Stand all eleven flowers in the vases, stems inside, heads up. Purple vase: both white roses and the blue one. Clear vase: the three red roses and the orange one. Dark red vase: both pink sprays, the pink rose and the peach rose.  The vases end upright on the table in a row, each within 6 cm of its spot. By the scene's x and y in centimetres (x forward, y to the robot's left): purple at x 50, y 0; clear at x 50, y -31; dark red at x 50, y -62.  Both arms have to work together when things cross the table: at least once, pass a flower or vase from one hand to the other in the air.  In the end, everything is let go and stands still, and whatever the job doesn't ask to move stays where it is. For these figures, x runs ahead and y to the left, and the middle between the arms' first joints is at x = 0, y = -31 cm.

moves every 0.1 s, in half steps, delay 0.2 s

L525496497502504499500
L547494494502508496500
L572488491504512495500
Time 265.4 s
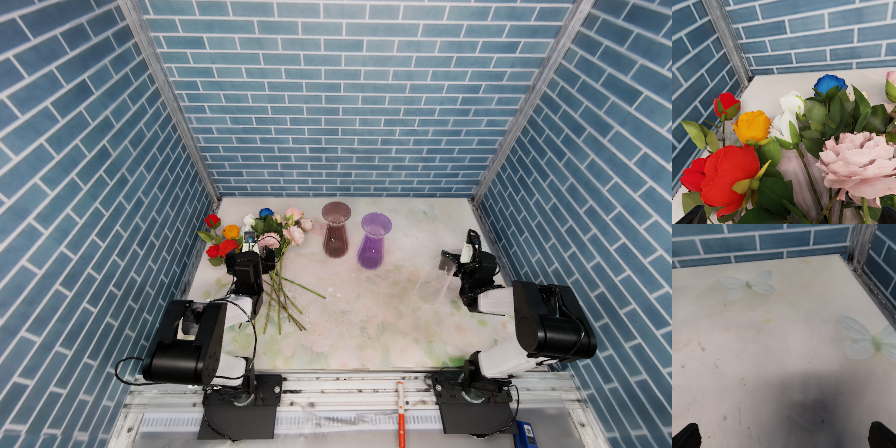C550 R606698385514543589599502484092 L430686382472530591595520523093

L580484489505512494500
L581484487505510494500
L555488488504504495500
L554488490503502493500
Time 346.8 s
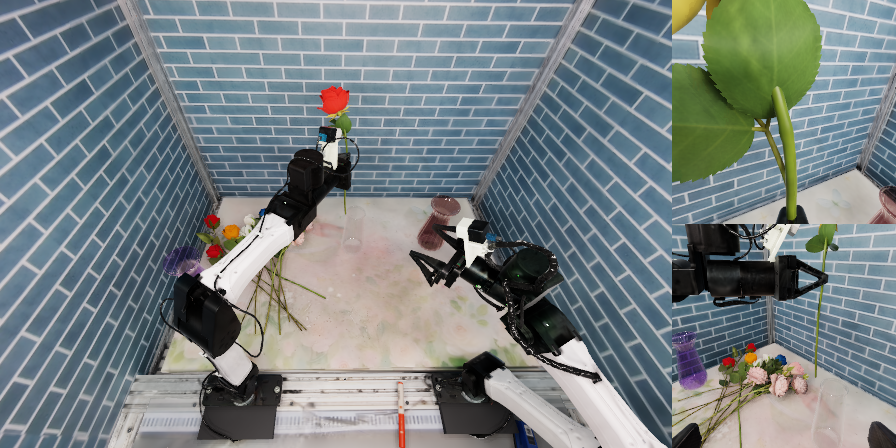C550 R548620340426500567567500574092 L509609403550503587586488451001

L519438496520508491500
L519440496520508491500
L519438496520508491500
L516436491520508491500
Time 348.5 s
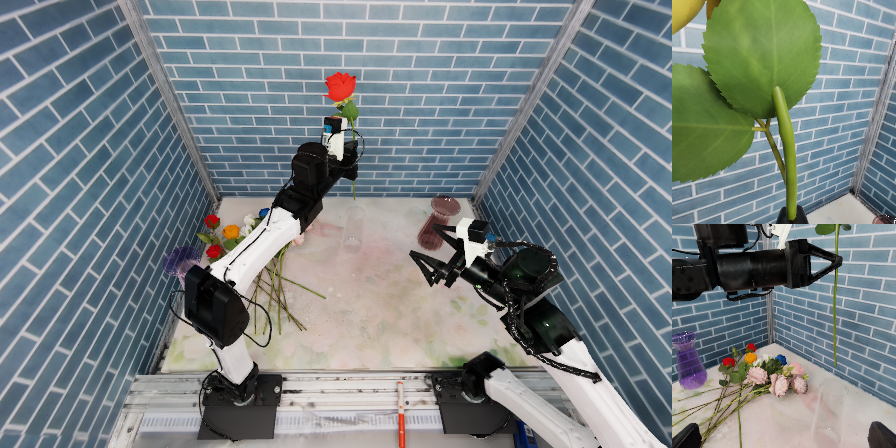C550 R548620340426500567567500574092 L513601405553492585584489447001

L498498497
hold
hold
L498498497
hold
L496498498
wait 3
L499506503
L499506503
L501506502
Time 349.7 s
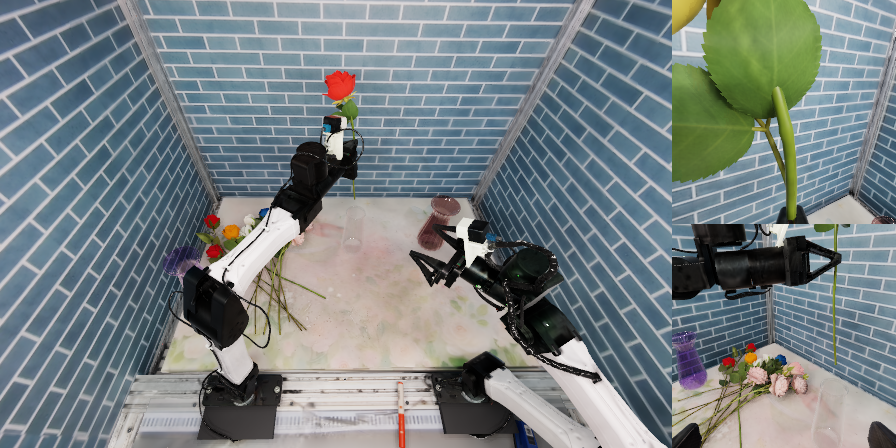C550 R548620340426500567567500574092 L513600405553491585584489447001

L503526508494500502500
L506544513491500504500
L512572521487500506500
L518600529484500509500
L518594529486500507500
L520598532485500506500
L521604537483500504500
L520596535483500504500
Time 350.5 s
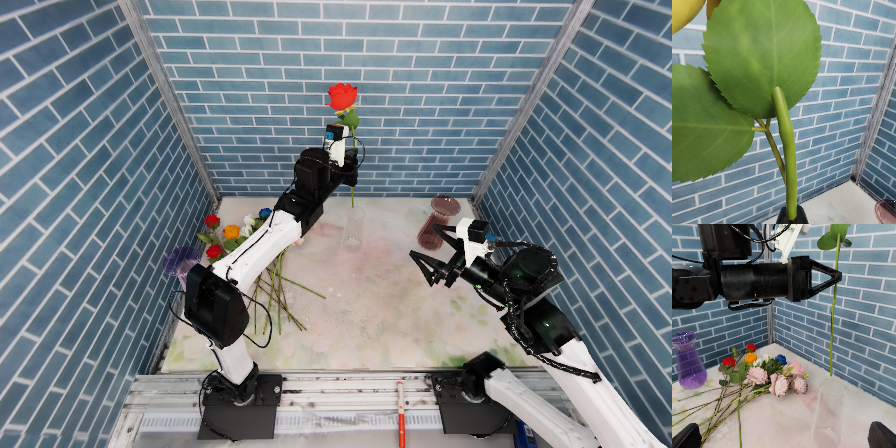C550 R548620340426500567567500574092 L514609406553498585584489447001

L517604539480500502500
L516608540478500500500
L511598536480500499500
L509606538477500499500
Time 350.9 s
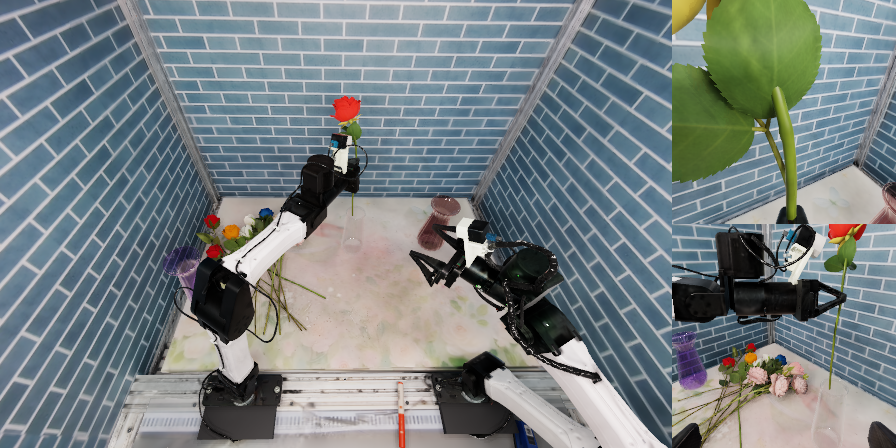C550 R548620340426500567567500574092 L516619410553504585585488448001

L507610539475502495500
L504592534479502495500
L500600534481500494500
L496602532482500495500
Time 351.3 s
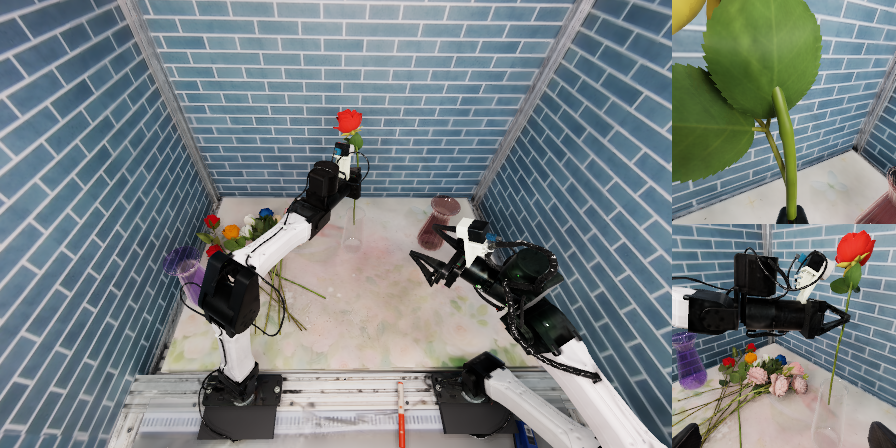C550 R548620340426500567567500574092 L518630413553512584584484449001

L496608529484500494500
L495610528485498493500
L495588521488498494500
L497576517493498493500
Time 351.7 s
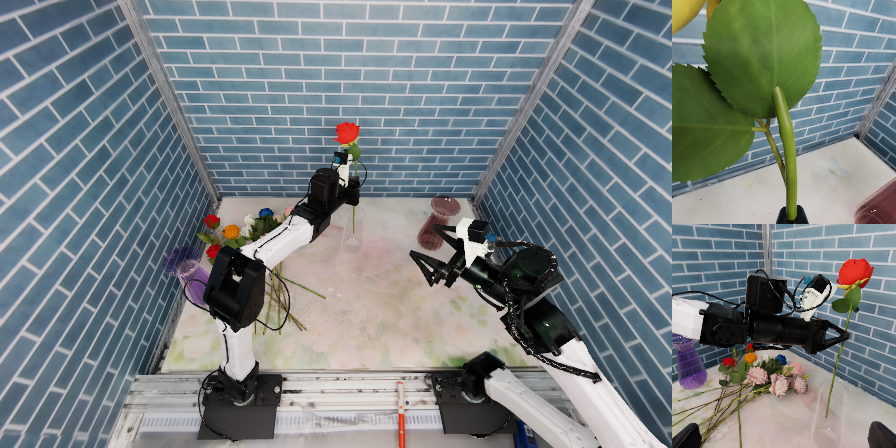C550 R548620340426500567567500574092 L518641416554517583584480450001

L494564516494498492500
L493566515494498492500
L493562515494500495500
L493560515492500496500
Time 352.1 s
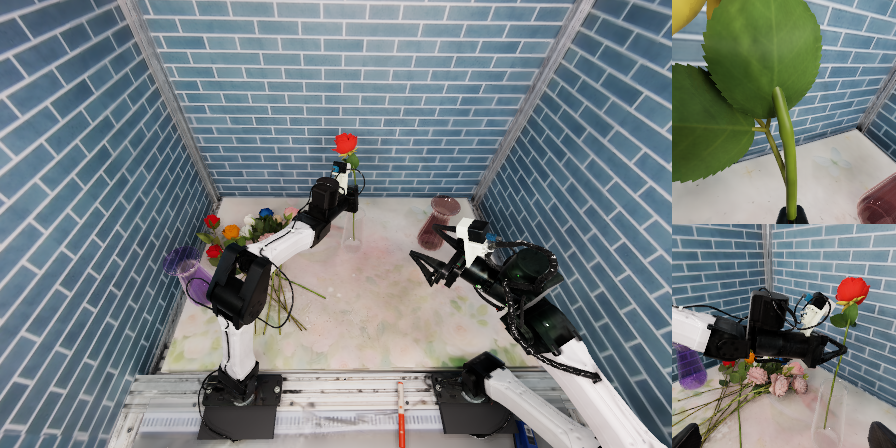C550 R548620340426500567567500574092 L517650416553519582584476451001

L493554515495500496500
L494556512493498497500
L494560512492498498500
L494560512492498498500
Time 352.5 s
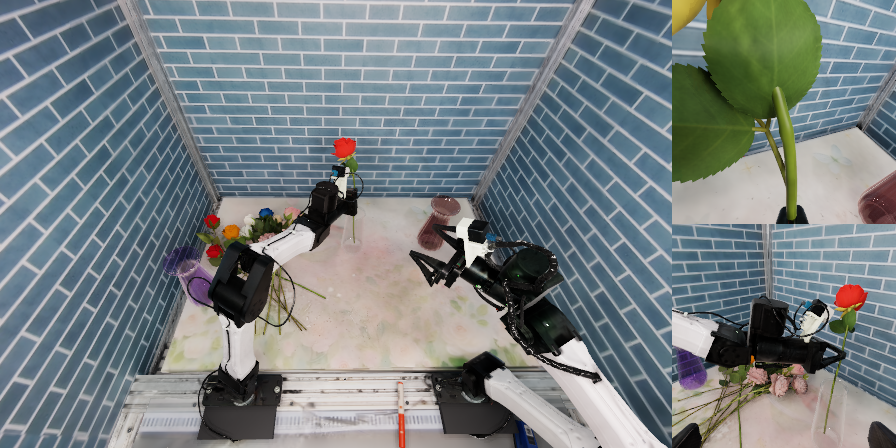C550 R548620340426500567567500574092 L517653416554519582584475451001

L494560512492498498500
L492558510492498498500
L492552510492498498500
L494548512493498497500
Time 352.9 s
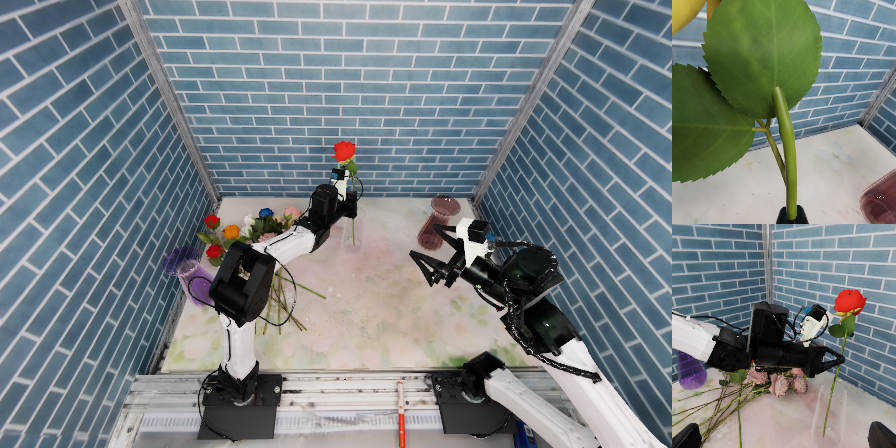C550 R548620340426500567567500574092 L517655416554520582584475451001

L494544512494498499500
L494544512494498499500
L494544512493498500500
L494544512493498500500
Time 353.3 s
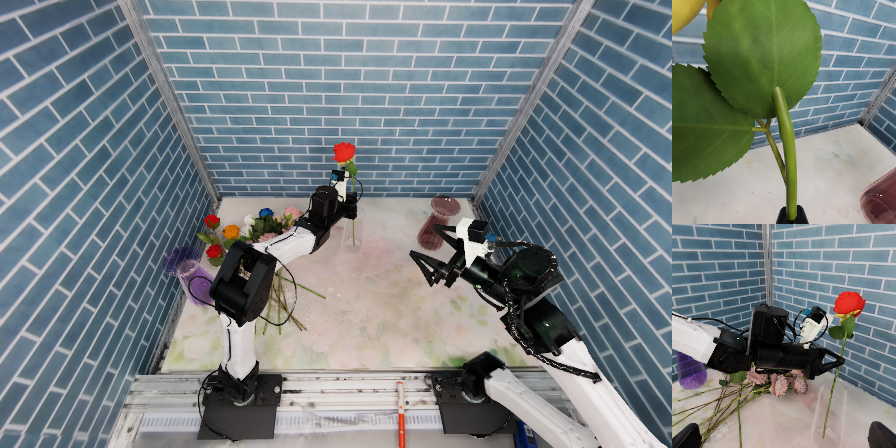C550 R548620340426500567567500574092 L517656416554519582584474451001

L492540510493498500500
L495526506
L498504501
L502492499
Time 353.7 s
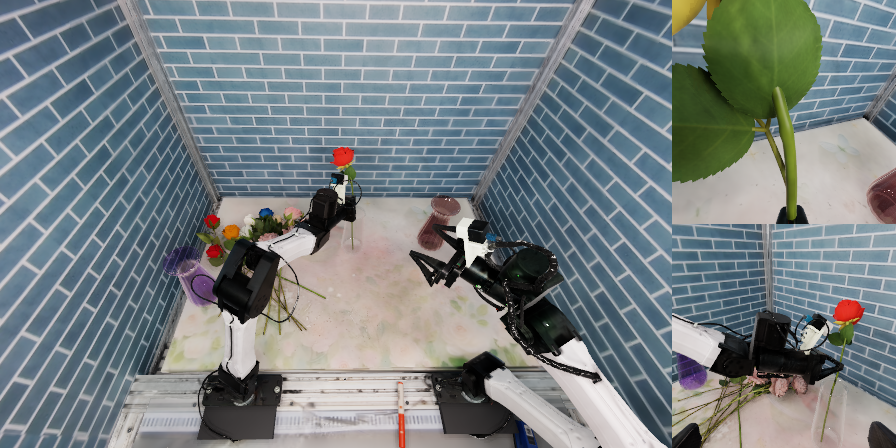C550 R548620340426500567567500574092 L516662417553523582584473453001

L502492499
L502494499
L502496499
L502496499
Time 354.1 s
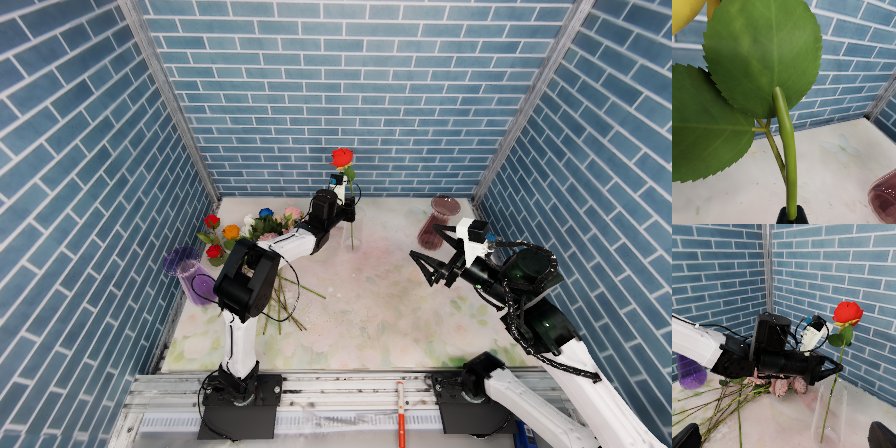C550 R548620340426500567567500574092 L516662418553522582584473453001

L502496499
L500496500
L502496499
L500496500
L500496500500500500526
L500496500500500500526
L500496500500500500517
L502496499
hold
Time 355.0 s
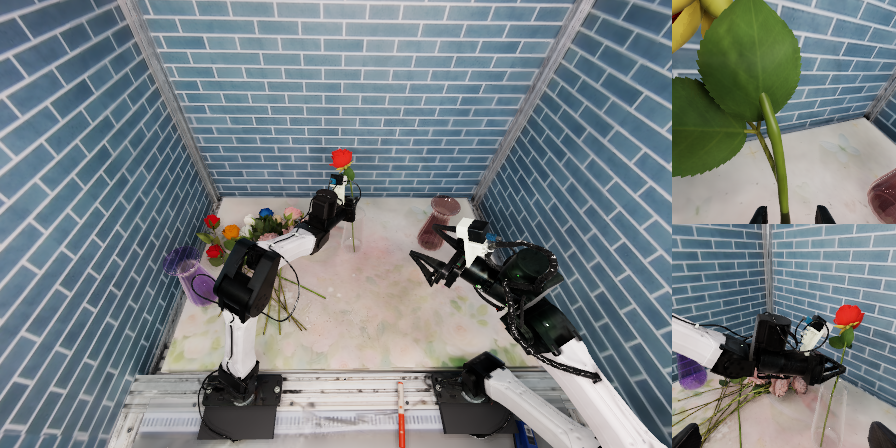C550 R548620340426500567567500574092 L516662418553522582584473453026

hold
L489490481
L478486464
L459480441
L449468430499498498500
L441464429
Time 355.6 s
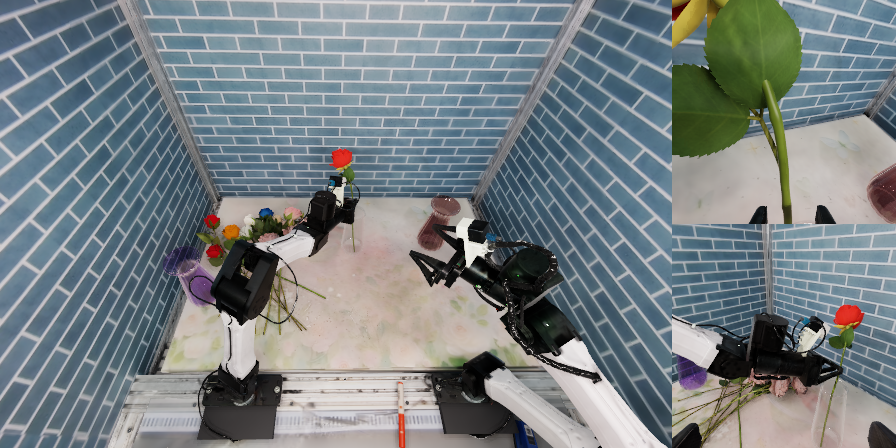C550 R548620340426500567567500574092 L514663415553523582584473453026

L455474453
L446500464487490502500
L433522471475482503500
L429534471471482503500
